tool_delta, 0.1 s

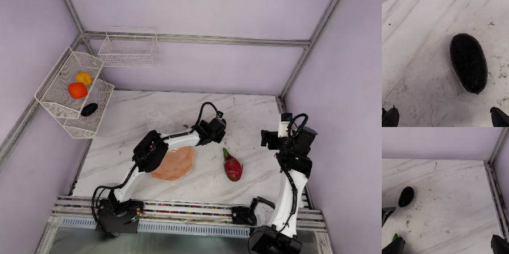R 354 703 450, -2 51 86, 100 0 2, 88. L 123 901 595, 24 69 68, 87 16 -47, 91. Camera 975, 1 83 56, 100 -1 0

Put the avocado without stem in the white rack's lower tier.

R500500500500500500501 L514526507489506485501
